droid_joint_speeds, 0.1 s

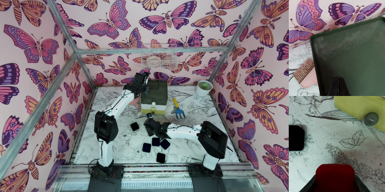R joints 58 104 61 -17 21 28, 273 19 58, 53 21 -82, 40 -92 2, 55. L joints -26 116 111 -37 -1 -1, 508 55 236, 67 -32 -67, -43 -91 0, 0. Camera -105 61 898, 63 0 -78, -1 -100 -2

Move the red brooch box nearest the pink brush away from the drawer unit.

[0.25, 0.16, 0.22, -0.07, -0.03, -0.04, 0.85, 0.00, -0.02, 0.00, 0.00, 0.00, 0.00, 1.00]
